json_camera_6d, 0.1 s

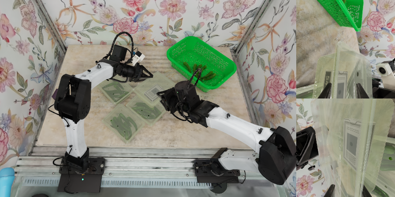R 56 -9 827, -60 -23 77, 35 79 50, 32. L 5 -108 896, 91 21 35, 40 -23 -89, 32. Camera 885, 1 -51 -86
{"right": {"position": [0.056, -0.009, 0.827], "rotation": [0.723, -0.568, 0.393, 0.349, 0.792, 0.502], "gripper": 0.032}, "left": {"position": [0.005, -0.108, 0.896], "rotation": [0.111, -0.951, 0.290, 0.397, -0.225, -0.890], "gripper": 0.032}}

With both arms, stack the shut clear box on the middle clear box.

{"right": {"position": [0.036, 0.009, 0.805], "rotation": [0.718, -0.596, 0.360, 0.352, 0.757, 0.550], "gripper": 0.027}, "left": {"position": [-0.013, -0.094, 0.866], "rotation": [0.113, -0.972, 0.204, 0.372, -0.149, -0.916], "gripper": 0.026}}
